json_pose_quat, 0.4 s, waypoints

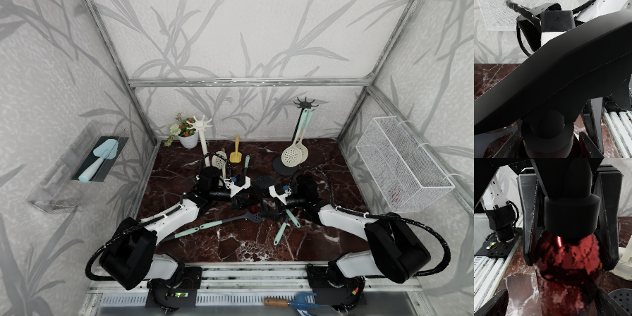R 216 -24 178, -6 99 -14, 100 6 -3, 77. L 229 -2 220, -2 -98 -17, -100 2 1, 49. Camera -122 60 869, 64 0 -77, 0 -100 -1
{"right": {"position": [0.216, -0.024, 0.178], "rotation": [0.485, -0.526, -0.542, -0.440], "gripper": 0.077}, "left": {"position": [0.229, -0.002, 0.220], "rotation": [0.460, 0.539, -0.544, 0.449], "gripper": 0.049}}

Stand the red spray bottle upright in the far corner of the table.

{"right": {"position": [0.227, -0.004, 0.179], "rotation": [0.467, -0.538, -0.528, -0.462], "gripper": 0.078}, "left": {"rotation": [0.461, 0.539, -0.544, 0.449], "gripper": 0.008}}
